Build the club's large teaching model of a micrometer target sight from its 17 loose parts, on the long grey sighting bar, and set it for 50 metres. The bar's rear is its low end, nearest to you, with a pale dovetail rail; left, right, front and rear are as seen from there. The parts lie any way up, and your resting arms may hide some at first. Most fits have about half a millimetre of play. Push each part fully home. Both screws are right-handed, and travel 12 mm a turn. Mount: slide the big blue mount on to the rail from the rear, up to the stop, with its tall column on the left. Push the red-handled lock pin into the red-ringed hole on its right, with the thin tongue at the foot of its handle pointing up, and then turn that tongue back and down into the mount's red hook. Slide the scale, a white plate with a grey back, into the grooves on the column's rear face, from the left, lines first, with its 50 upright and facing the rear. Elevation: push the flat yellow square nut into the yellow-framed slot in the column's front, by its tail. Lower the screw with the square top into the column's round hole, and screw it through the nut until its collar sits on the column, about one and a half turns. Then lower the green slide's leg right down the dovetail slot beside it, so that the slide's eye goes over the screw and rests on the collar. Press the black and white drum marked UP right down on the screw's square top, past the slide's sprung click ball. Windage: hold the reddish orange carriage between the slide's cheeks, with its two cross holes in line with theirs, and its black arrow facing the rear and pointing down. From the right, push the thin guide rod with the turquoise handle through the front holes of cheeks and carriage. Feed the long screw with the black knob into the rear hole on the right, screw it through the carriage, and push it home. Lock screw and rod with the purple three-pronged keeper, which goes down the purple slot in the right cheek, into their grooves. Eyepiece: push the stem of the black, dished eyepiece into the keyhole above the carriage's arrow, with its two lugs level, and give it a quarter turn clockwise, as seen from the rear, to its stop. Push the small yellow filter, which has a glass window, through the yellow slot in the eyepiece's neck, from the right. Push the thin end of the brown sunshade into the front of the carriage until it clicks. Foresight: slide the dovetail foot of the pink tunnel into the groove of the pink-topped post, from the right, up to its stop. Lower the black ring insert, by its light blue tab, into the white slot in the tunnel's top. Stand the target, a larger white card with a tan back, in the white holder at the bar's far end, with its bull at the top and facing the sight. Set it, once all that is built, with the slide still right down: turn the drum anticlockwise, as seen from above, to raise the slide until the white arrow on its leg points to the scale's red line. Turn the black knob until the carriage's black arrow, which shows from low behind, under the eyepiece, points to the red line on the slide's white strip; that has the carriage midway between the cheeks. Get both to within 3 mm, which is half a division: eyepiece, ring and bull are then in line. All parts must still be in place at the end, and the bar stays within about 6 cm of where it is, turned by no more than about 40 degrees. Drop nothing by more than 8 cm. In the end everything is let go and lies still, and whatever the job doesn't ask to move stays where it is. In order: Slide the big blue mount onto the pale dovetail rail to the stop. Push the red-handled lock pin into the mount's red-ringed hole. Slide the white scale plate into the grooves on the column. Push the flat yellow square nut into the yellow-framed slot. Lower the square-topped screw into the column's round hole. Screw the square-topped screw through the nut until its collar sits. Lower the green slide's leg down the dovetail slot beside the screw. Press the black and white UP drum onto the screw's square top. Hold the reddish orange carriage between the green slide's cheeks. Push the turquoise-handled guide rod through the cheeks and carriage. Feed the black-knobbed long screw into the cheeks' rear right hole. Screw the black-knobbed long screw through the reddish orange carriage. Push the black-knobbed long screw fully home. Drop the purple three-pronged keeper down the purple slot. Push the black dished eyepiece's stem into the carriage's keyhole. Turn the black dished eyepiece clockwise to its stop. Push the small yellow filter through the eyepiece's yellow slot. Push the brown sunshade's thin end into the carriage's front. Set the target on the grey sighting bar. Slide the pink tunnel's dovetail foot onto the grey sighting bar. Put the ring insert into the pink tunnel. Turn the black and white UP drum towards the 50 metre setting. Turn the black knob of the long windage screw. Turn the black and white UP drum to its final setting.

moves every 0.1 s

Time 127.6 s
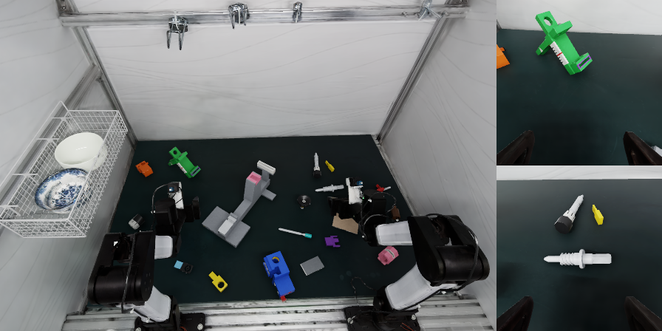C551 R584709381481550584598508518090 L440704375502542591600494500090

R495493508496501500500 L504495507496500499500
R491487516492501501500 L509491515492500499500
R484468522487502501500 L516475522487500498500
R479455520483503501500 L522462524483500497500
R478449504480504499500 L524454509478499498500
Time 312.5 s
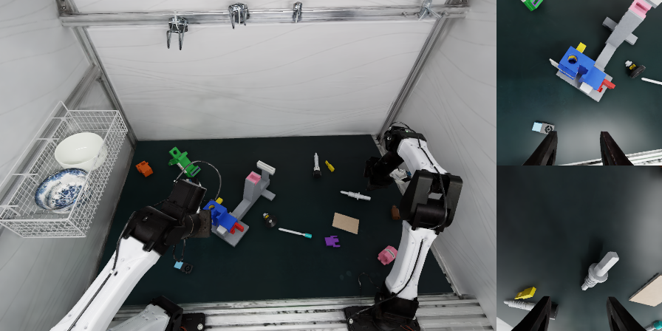C551 R611704392483598511489509401054 L465668333513584552599488495045

R503515487490505503500
R502512488491504502500
R501509488492503502500
R500507489493502502500
R500506489493502502500
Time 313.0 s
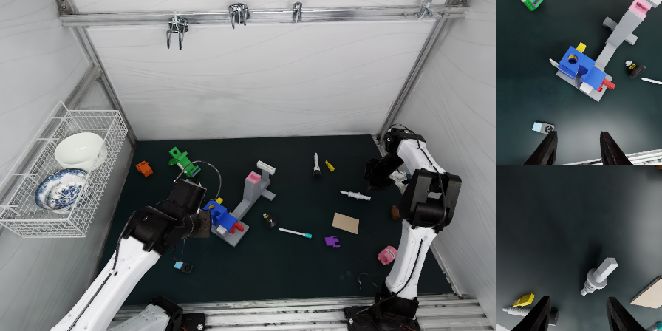C551 R612706392483598509486507401054 L465668333513584552599488495045

R500506489493502502500
R500506489493502502500
R499506490494501502500
R499504492495501501500
R499502495
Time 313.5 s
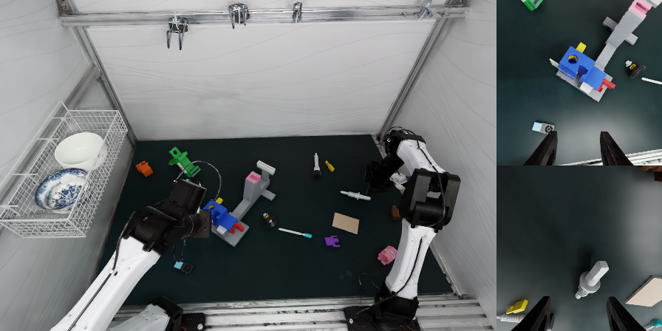C551 R612708390481598505485502401054 L465668333513584552599488495045

R499500498
hold
hold
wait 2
R501498498504502499500
R502497496506505498500
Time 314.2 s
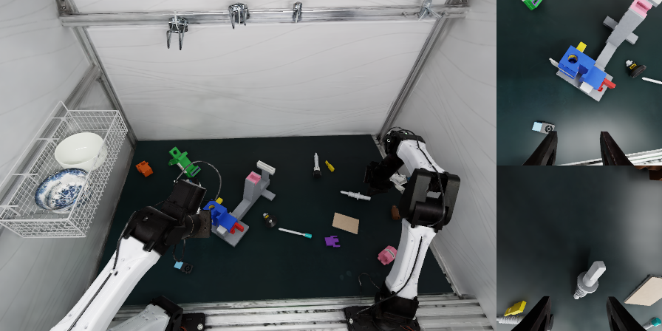C551 R612708389481598503484500401054 L465668333513584552599488495045

R504493491511509496494
R506483492517512494494
R508477500517510494500
R509478506518509494500
R508486505516509494500
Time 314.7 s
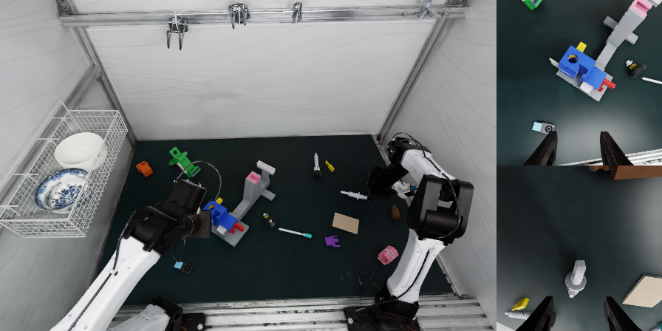C551 R612707383484598515473510404049 L465668333513585552599488495045

R506494498513508495500
R507491498512508495500
R508490503513507495500
R508492504513507495500
R507495503511506495500
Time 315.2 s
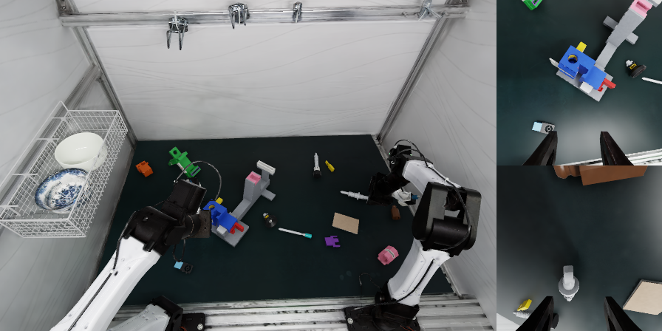C551 R612709379487597523465517408049 L465668333513585552599488495045

R506494504509504496500
R506491506508503496500
R506489507507502496500
R506489505507501496500
R505490503506501496500
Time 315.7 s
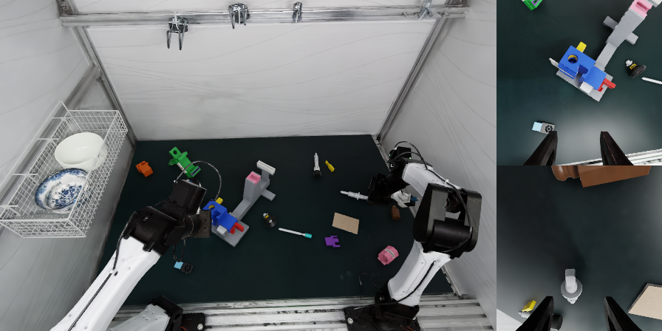C551 R612710380488596526463520409049 L465668333513584552599488495045

R505490502505500496500
R504491502504500497500
R503494502503500498500
R502499501
hold
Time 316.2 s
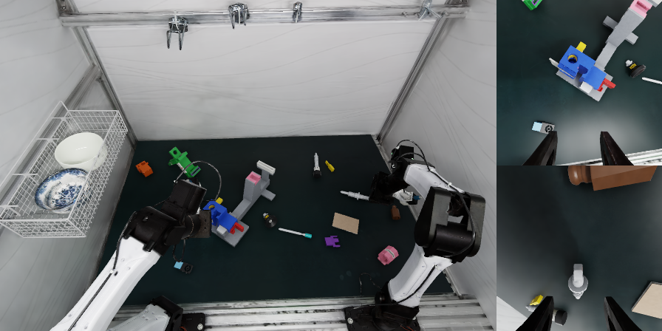C551 R613707381491595531463525411049 L465668333513584552599488495045

hold
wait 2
R498507501
R497513504
R497518506
R496520508
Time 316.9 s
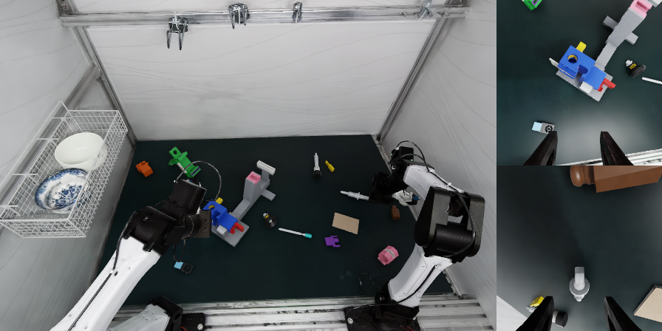C551 R613708381492594532463527411049 L465668333513584552599488495045

R497519506499499501500
R496520505
R496518504
R495519505
R495519504
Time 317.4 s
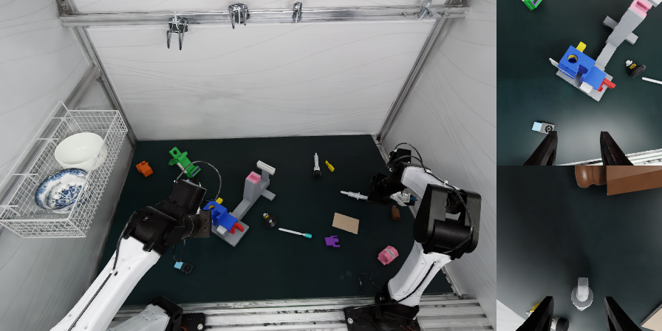C551 R614712383492594533463528411049 L465668333513584552599488495045

R494519503
R494519503
R493517503
R493515502
R493513501
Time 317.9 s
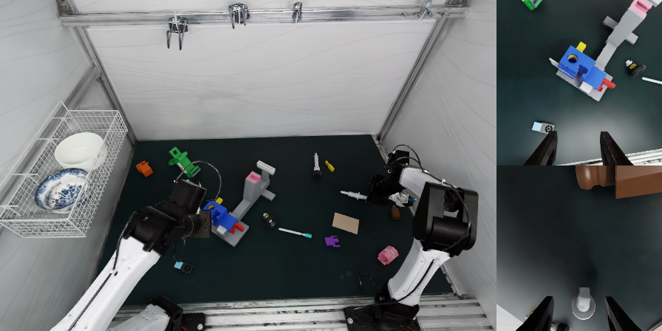C551 R614714384492594533463528411049 L465668333513584552599488495045

R493512501
R493512500
R493512500
R493510500
R496505500
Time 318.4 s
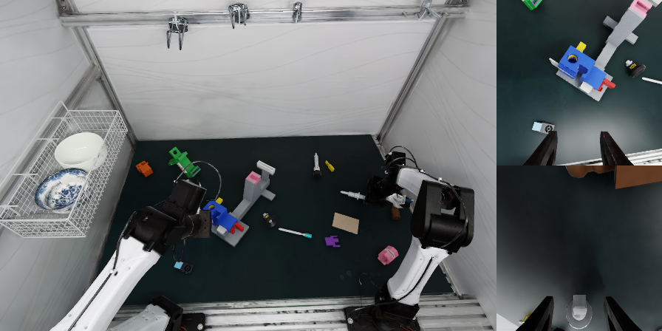C551 R613717384491595531464526410049 L465668333513584552599488495045

hold
hold
hold
R500499500501500500460
R500499500501500500460
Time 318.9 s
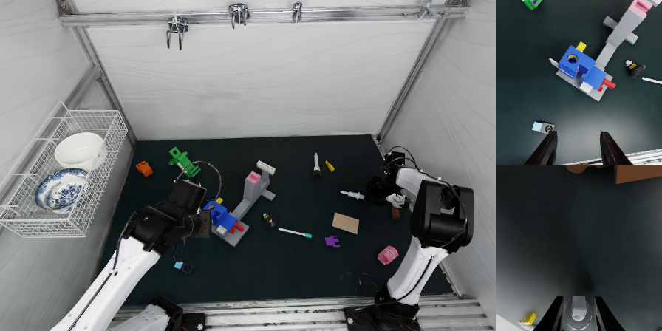C551 R612717384491595531464526410029 L465668333513584552599488495045

R500499500500500500471
R500499500500500500489
R500499500500500500490
R500499500500500500490
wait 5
R500488499 L497494501501498498500
R501476499 L494489501501496497500
R498462502502498498490 L492484501502495496500
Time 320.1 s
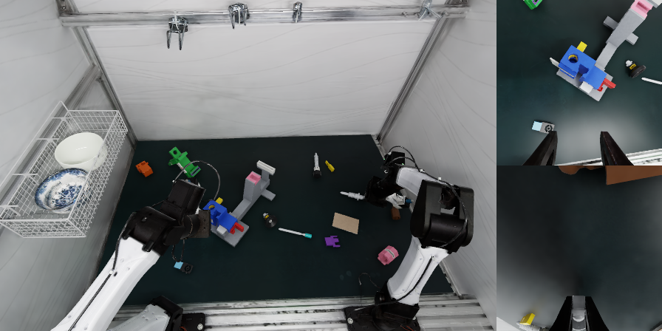C551 R612716383491595529463524410010 L464668333513585552599487496045

R495449507505495496490 L491480500502495495500
R494450507507494495490 L494480500503496495500
R487452511508489492490 L494479499502495494500
R483458513508485490490 L493479498502495494500
R486468511506487490490 L494482499502495495500
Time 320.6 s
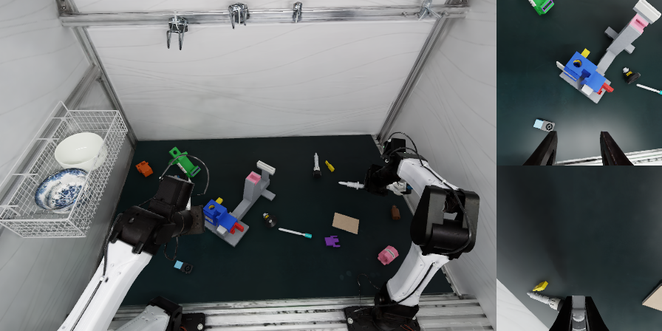C551 R607702388492593535474532409010 L461662333515582555598482501045

R484466514508485489490 L493477498503494493500
R483462515509484487490 L491472496503493491500
R478456519511481485490 L489460496505490488500
R474451521513479484490 L490453495507489487500
R473451520514479484490 L496449496510490485500
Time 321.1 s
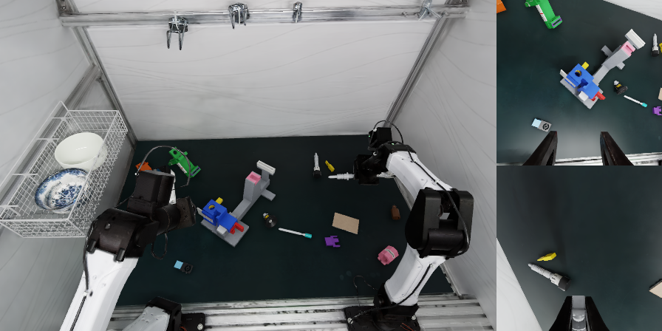C551 R596692394495591542499542409011 L457649332517576562595471510045

R474453518514480484490 L501448497511490484500
R473454516514480484490 L509448503514491483500
R471454516514480484490 L514446510516491483500
R469453515515480484490 L517448515519492484500
R468452514516480484490 L515446519522491485500
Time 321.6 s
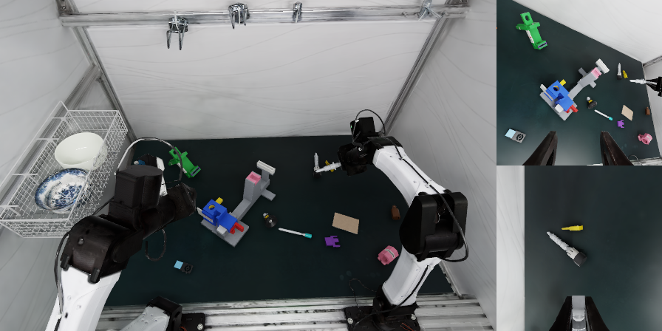C551 R582681399496585552529551419011 L462632333525560576588453509045

R468453513516481484490 L507454517520491488500
R468452513517482485490 L499458513517491490500
R478458512515487488490 L494466509514492492500
R477459511515487488490 L495473507510494494500
R475457512516487488490 L497480505507496496500
